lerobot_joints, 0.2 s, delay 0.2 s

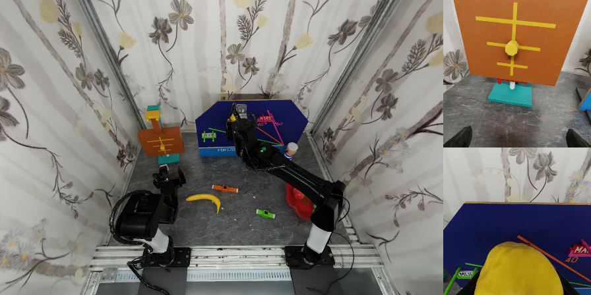R joints 47 106 105 -14 45 9, 444 3 391, 98 3 -19, 3 -100 2, 59. L joints -3 92 11 71 -18 -7, 360 332 117, 96 24 -17, 25 -97 7, 95. Camera -119 86 912, 63 -2 -78, -1 -100 1
{"right_j1.pos": 47.0, "right_j2.pos": 105.5, "right_j3.pos": 105.4, "right_j4.pos": -14.0, "right_j5.pos": 45.1, "right_j6.pos": 9.3, "right_grip.pos": 62, "left_j1.pos": -2.5, "left_j2.pos": 91.7, "left_j3.pos": 11.1, "left_j4.pos": 70.6, "left_j5.pos": -18.3, "left_j6.pos": -7.3, "left_grip.pos": 100}

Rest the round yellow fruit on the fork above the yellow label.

{"right_j1.pos": 43.7, "right_j2.pos": 111.0, "right_j3.pos": 110.5, "right_j4.pos": -12.5, "right_j5.pos": 41.2, "right_j6.pos": 9.1, "right_grip.pos": 19, "left_j1.pos": -2.5, "left_j2.pos": 91.7, "left_j3.pos": 11.1, "left_j4.pos": 70.6, "left_j5.pos": -18.3, "left_j6.pos": -7.3, "left_grip.pos": 100}
